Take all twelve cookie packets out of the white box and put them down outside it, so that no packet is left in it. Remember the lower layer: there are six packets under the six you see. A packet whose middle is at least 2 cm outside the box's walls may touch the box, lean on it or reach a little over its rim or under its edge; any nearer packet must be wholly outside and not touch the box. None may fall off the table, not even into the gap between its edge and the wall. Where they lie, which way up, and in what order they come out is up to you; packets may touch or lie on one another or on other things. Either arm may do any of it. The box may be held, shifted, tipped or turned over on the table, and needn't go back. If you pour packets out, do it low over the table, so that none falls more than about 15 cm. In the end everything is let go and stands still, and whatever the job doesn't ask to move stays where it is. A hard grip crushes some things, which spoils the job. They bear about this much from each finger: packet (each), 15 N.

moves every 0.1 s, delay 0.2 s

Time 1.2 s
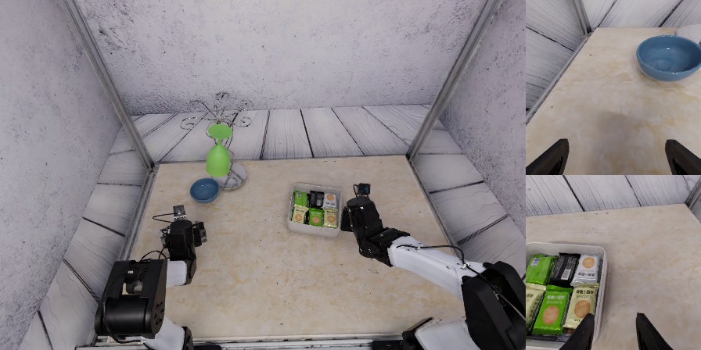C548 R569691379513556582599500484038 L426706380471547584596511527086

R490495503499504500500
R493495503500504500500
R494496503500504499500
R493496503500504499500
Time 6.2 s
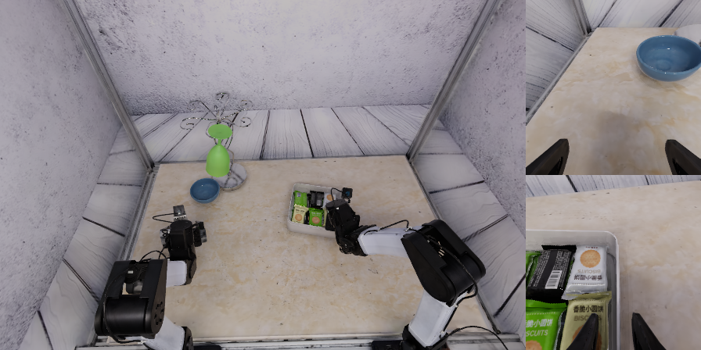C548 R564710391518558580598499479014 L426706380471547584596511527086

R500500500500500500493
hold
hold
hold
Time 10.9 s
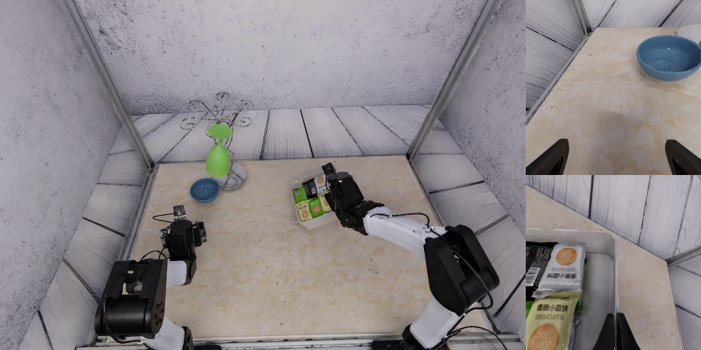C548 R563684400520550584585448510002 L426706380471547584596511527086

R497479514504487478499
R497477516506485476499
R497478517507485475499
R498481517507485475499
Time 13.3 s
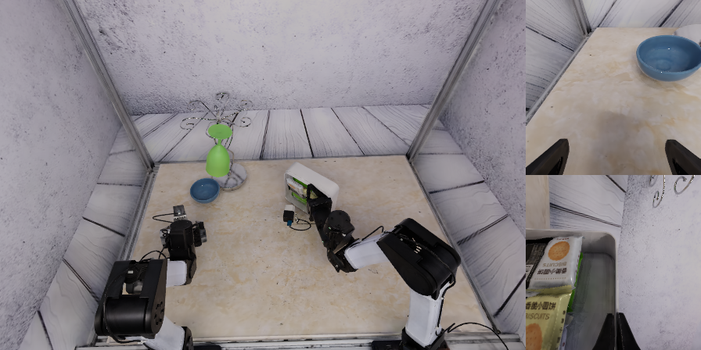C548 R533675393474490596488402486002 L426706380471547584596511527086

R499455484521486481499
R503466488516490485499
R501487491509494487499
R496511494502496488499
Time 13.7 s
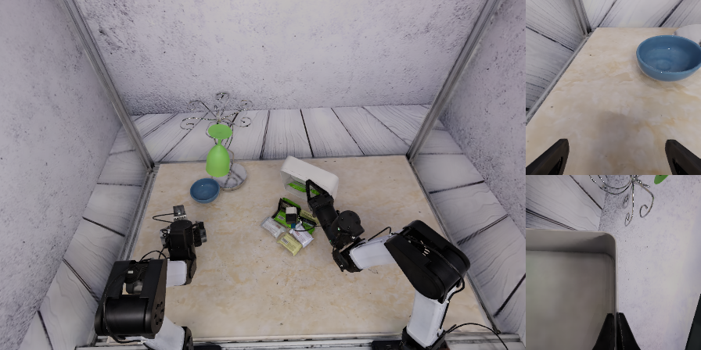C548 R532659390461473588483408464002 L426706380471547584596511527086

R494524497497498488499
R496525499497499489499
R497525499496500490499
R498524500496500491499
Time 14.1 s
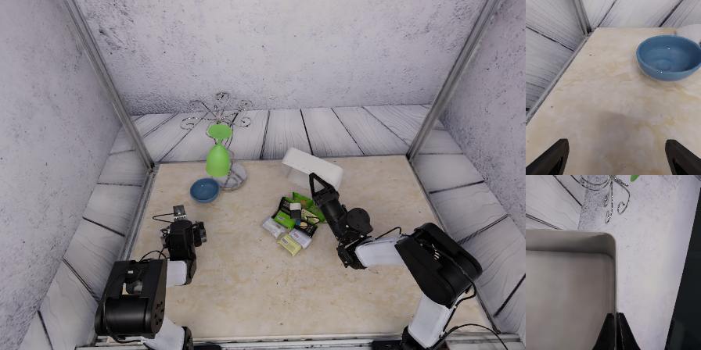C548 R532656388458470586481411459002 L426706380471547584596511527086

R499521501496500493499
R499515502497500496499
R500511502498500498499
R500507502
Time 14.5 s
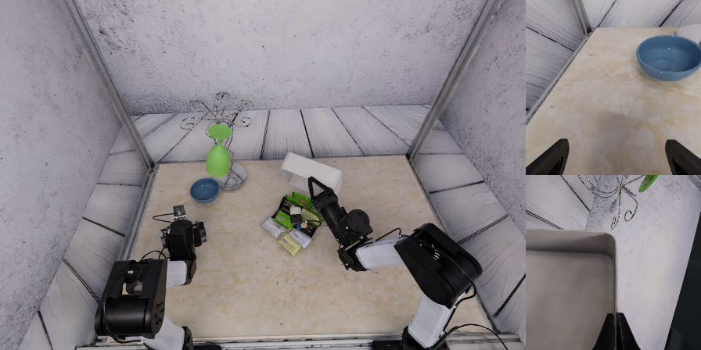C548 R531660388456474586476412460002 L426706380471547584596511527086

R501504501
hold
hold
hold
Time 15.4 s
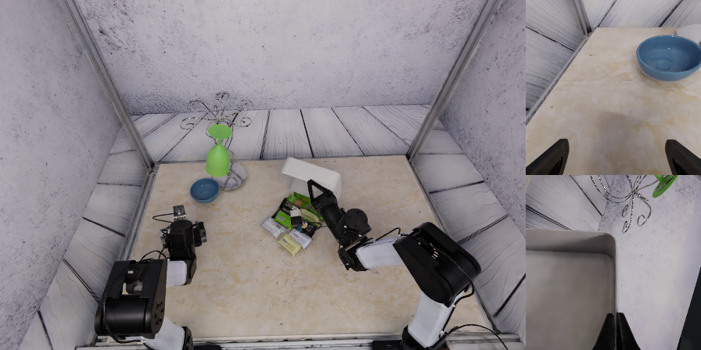C548 R534666391457484589474408472002 L426706380471547584596511527086

R538473531482509520499
R526483521485507515499
R526490520484506515499
R530492521483507517499
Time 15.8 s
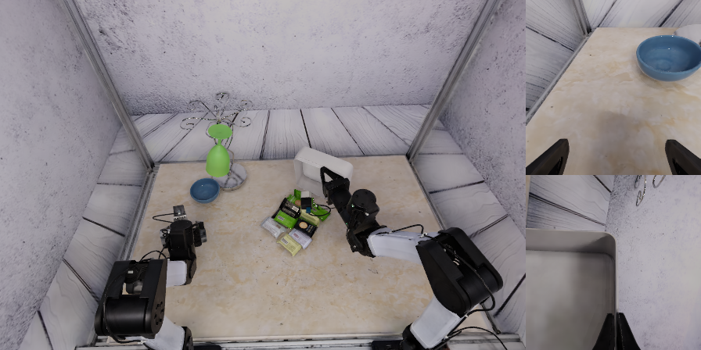C548 R546660401469495595488401491002 L426706380471547584596511527086

R523487516487505515499
R529479517488507516499
R531476517488507518499
R524474513491505516499
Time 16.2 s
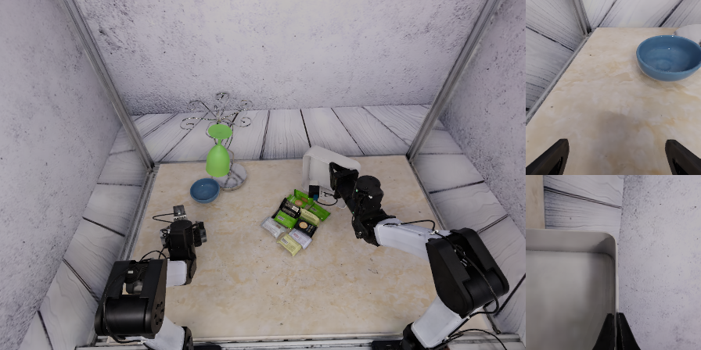C548 R553663407474507596497400507002 L426706380471547584596511527086

R528474513490506517499
R531478514488506519499
R523479510491504516499
R527481511490505518499
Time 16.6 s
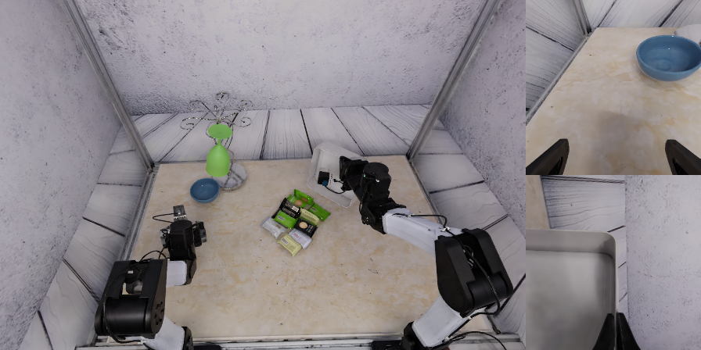C548 R564660413480518596512403520002 L426706380471547584596511527086

R529488511487506519499
R534494513484506522499
R537499515483507524499
R539513514482508525499
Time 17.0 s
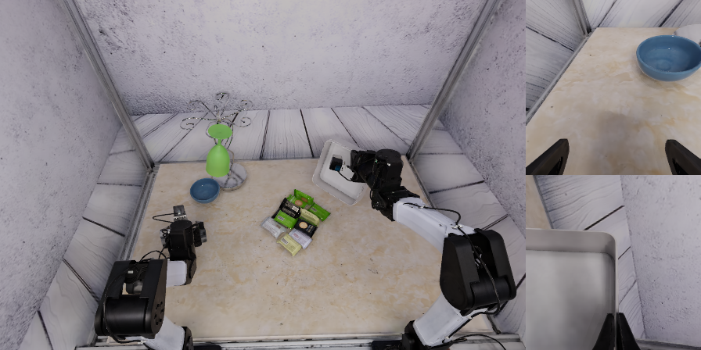C548 R572657417483524596526407528002 L426706380471547584596511527086

R535523511480507525499
R519520505485504520499
R517519503486504520499
R520517503488505521499
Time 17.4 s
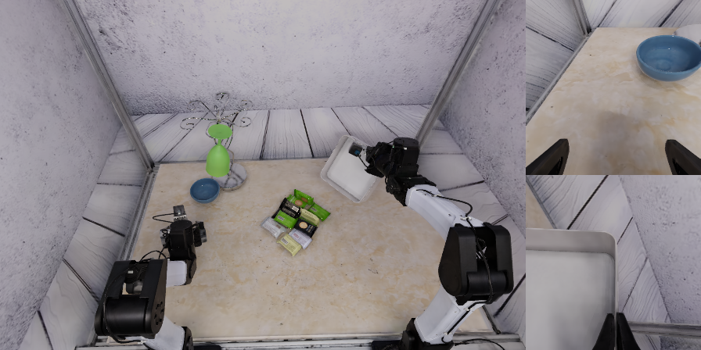C548 R588664422487538591547421540002 L426706380471547584596511527086

R515509504491504519499
R520514504490505520499
R522519503489506521499
R516515503491504519499
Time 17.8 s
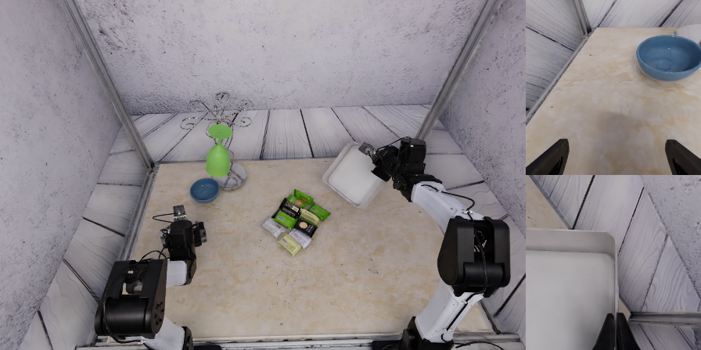C548 R594671423485545588560433544002 L426706380471547584596511527086

R517520501490505520499
R516524499490505522499
R513519500491504520499
R513524499491505521499
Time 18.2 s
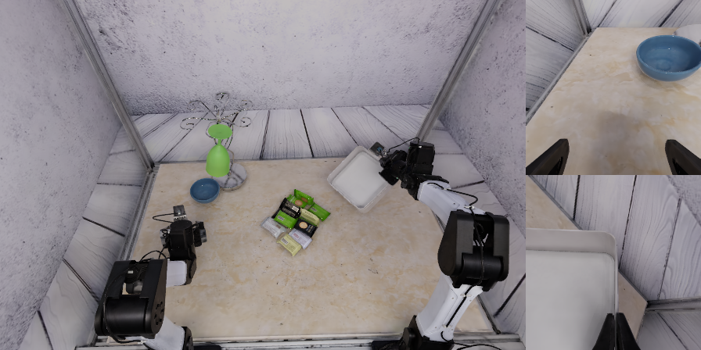C548 R601679423484551585570445546002 L426706380471547584596511527086

R513527498491505522499
R509523498492504521499
R509528497491505522499
R508532495491505523499
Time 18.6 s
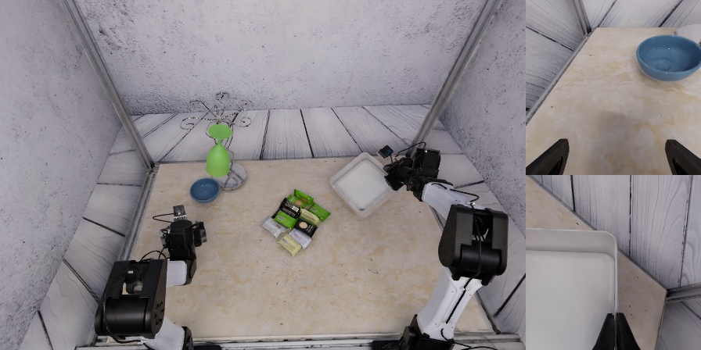C548 R609690422481556581581462545002 L426706380471547584596511527086

R505529495492504522499
R504534493492505523499
R502539491491505525499
R497532492492503521499
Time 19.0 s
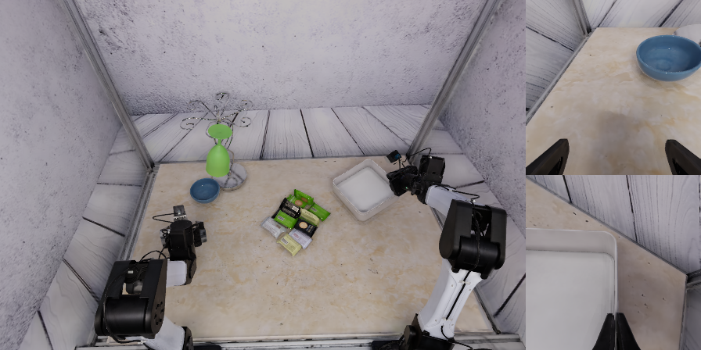C548 R613698422478558579587476542002 L426706380471547584596511527086

R495529492493503520499
R493524492494502518499
R493522493495502515499
R491521494495500512499
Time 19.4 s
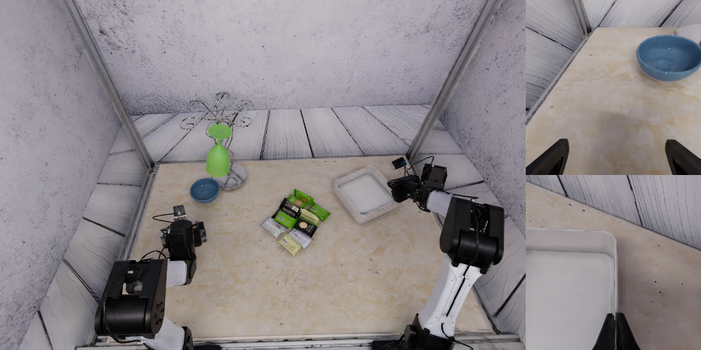C548 R615707420474558577592490538002 L426706380471547584596511527086

R491516494495500509533
R493513494495499507533
R493513493495500506522
R494516491493500506500
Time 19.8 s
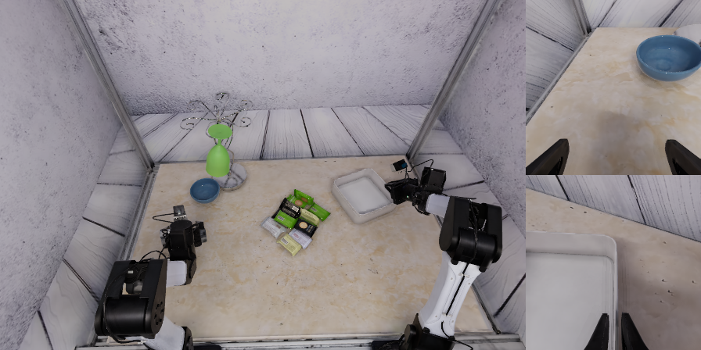C548 R614708421471555578592494538033 L426706380471547584596511527086

R494517490492500506500
R494519489491500506500
R495507486491500506500
R497494483492500505500
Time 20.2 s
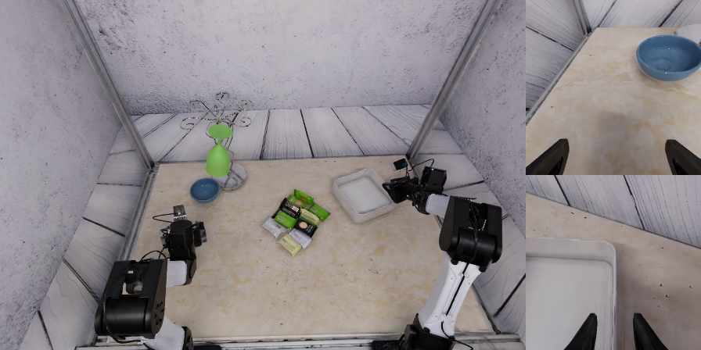C548 R614708421470554579592495538033 L426706380471547584596511527086

R499474476495500503500
R502454470
R504437464
R504431462
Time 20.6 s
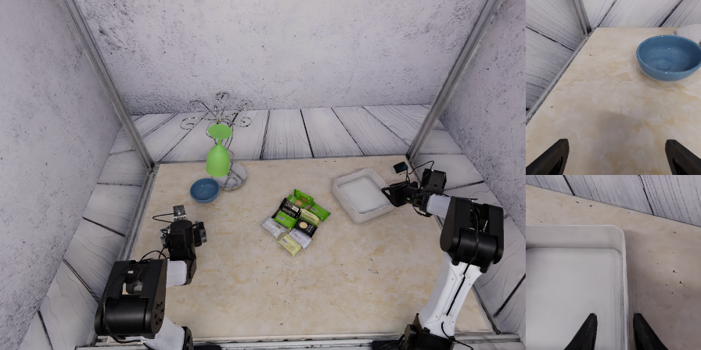C548 R613708415468559574592503538033 L426706380471547584596511527086

R503439459
R500449457
R497470468497498500500
R496485479497498500500
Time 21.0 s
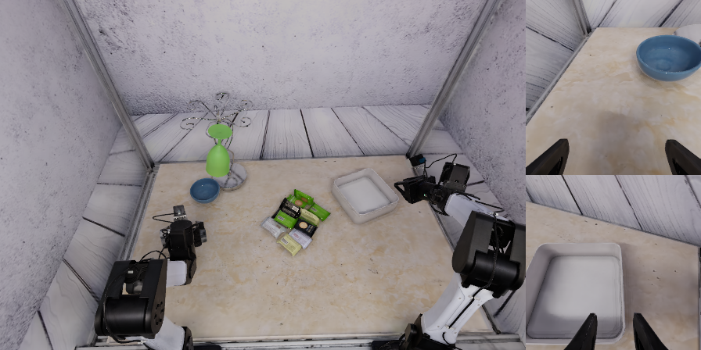C548 R617687405469556577593501536033 L426706380471547584596511527086

R495497488497498500500
R496500491497498500500
R497497493
R497496495
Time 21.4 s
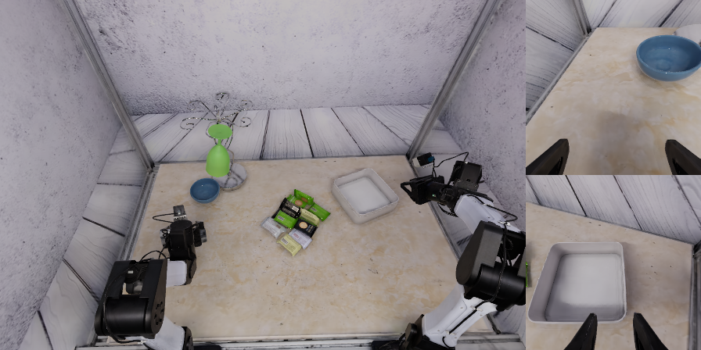C548 R617684401469558576593503536033 L426706380471547584596511527086

R498494496
R498493498
R499492499
R500493500
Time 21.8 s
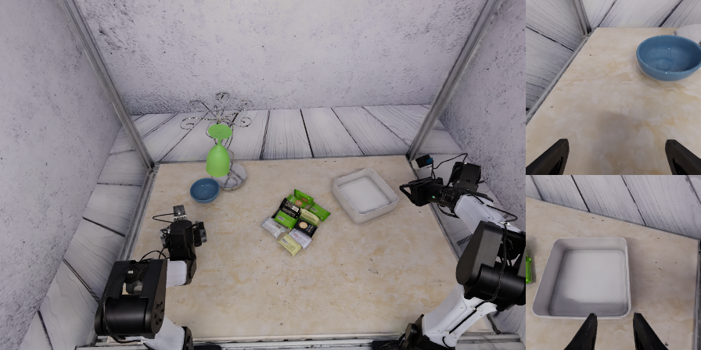C548 R616685400468559574593503538033 L426706380471547584596511527086

R501496501
hold
hold
hold
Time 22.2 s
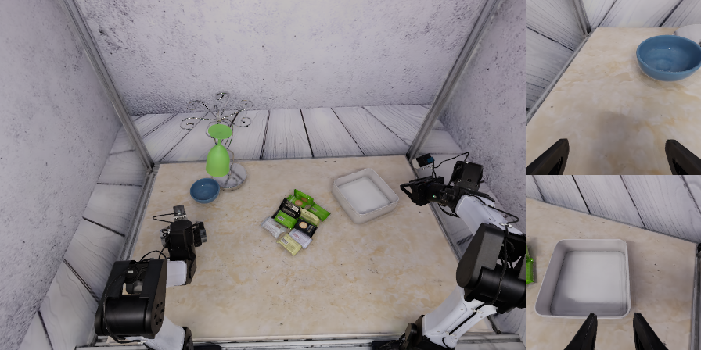C548 R616683399468558575592502538033 L426706380471547584596511527086

hold
hold
hold
hold
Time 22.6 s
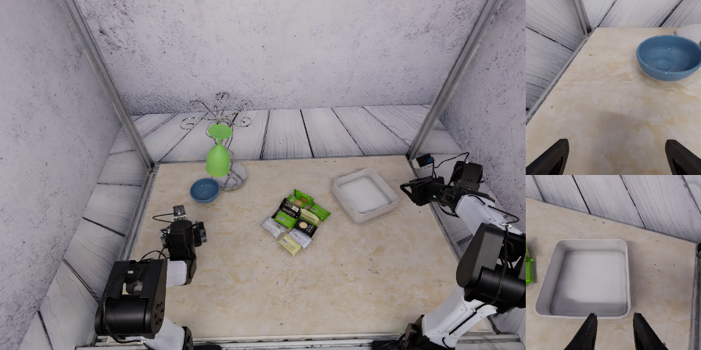C548 R616683399468558575592502538033 L426706380471547584596511527086

hold
hold
hold
hold
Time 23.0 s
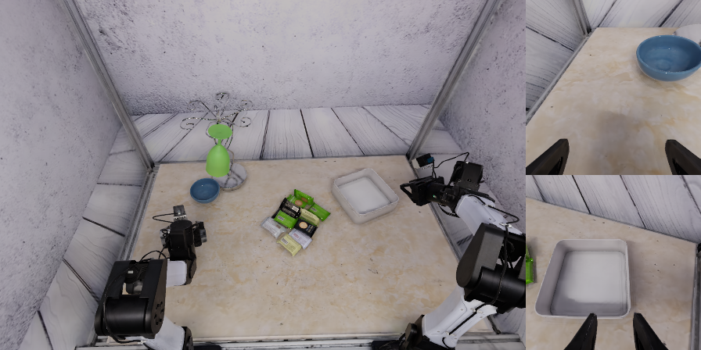C548 R616683399468558575592502538033 L426706380471547584596511527086

hold
hold
hold
hold
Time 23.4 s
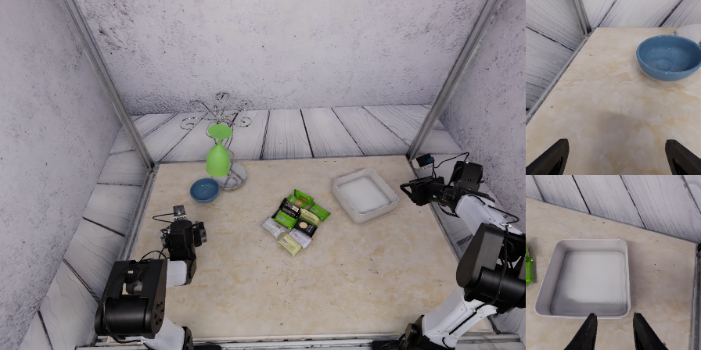C548 R616683399468558575592502538033 L426706380471547584596511527086

done
